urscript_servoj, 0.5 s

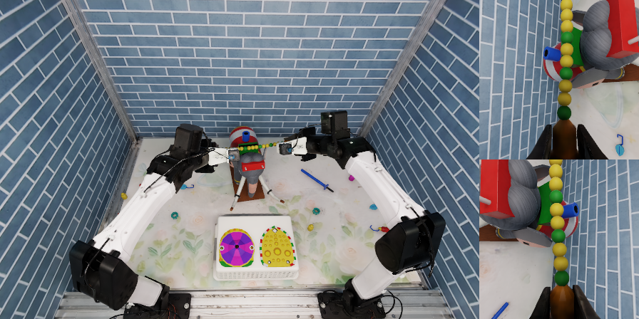R joints 15 96 95 -37 -25 -87, 443 -119 296, 59 59 -55, 62 11 78, 21. L joints -21 83 81 -31 5 72, 401 130 299, 74 -39 -55, -62 -8 -78, 26. Camera -123 63 882, 64 -2 -77, -1 -100 1
servoj([0.2652, 1.6826, 1.6645, -0.6436, -0.4356, -1.5234]) # right
rq_move(196) # right
servoj([-0.3733, 1.4526, 1.4208, -0.5450, 0.0879, 1.2573]) # left
rq_move(182) # left

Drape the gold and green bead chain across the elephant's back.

servoj([0.2245, 2.0649, 2.0355, -0.3725, -0.4862, -1.5644]) # right
rq_move(213) # right
servoj([-0.2244, 1.7766, 1.6239, -0.1735, 0.1736, 1.4211]) # left
rq_move(214) # left
